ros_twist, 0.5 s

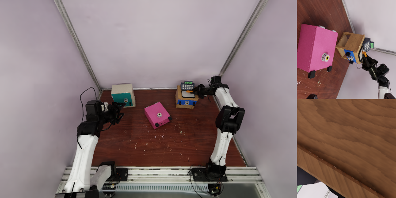R 544 -276 176, 46 71 -53, -85 18 -50, 9. L 290 222 296, 70 -56 -45, 37 -26 89, 69. Camera -112 59 873, 64 1 -77, 0 -100 -2

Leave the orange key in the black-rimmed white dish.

right_twist: {linear: {x: -0.003, y: -0.004, z: 0.006}, angular: {x: 0.00, y: 0.00, z: 0.00}}
right_gripper: {position: 0.021}
left_twist: {linear: {x: 0.000, y: 0.000, z: 0.000}, angular: {x: 0.00, y: 0.00, z: 0.00}}
left_gripper: {position: 0.070}
